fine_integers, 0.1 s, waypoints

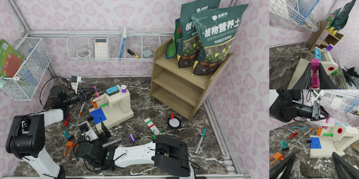R 219 153 175, 90 34 -27, 39 -90 19, 94. L 430 172 219, 47 -88 -1, -75 -41 52, 17. Camera -122 -55 879, 64 0 -77, -1 -100 -1
21914,15287,17518,-23359,-6676,-18397,9420,42963,17150,21904,16501,-4547,11672,1700

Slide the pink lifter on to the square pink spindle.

21878,15290,17490,-23345,-6604,-18383,9420,42981,16993,21876,16501,-4547,11672,4352
